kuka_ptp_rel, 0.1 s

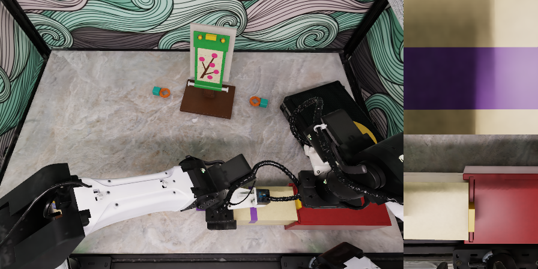R joints 25 62 61 -85 1 25, 147 -243 178, 8 1 -100, 1 -100 -1, 34. L joints -65 110 71 -33 8 24, 153 -81 40, 0 -34 -94, -100 0 0, 83. Camera 11 -5 708, 47 -1 -88, 0 -100 1

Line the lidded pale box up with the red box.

R: GRIP(33.9)
L: PTP_REL {A1 0.00, A2 0.08, A3 0.05, A4 0.01, A5 0.00, A6 0.00}
L: GRIP(44.5)
